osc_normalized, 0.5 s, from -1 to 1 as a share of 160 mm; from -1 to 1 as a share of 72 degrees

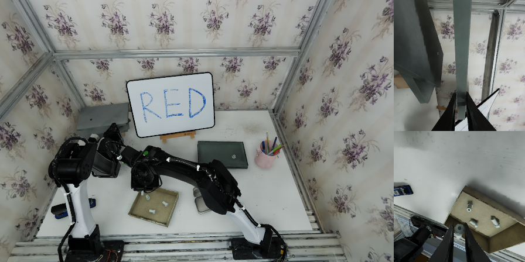R 206 143 92, -2 30 -96, 15 -94 -29, 15. L 517 318 135, 98 18 7, -7 -1 100, 13. Camera -146 -66 863, 65 -2 -76, -2 -100 0

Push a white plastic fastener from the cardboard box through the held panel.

[0.210, -0.082, 0.127, 0.149, -0.050, 0.162, 1.00, -0.266, 0.020, 0.048, -0.001, 0.046, 0.009, 1.00]
